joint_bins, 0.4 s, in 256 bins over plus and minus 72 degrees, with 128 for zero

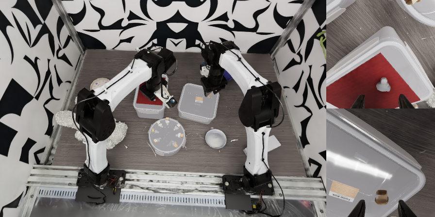R joints 20 128 119 -87 0 0, 385 -160 109, -8 -3 -100, 34 -94 0, 37. L joints -34 113 107 -77 -8 98, 336 98 150, 11 5 -99, -76 65 -6, 40. Camera -99 29 843, 47 3 -88, 5 -100 -1

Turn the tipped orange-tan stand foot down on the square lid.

128 131 129 127 128 128 104 128 128 128 128 128 128 114
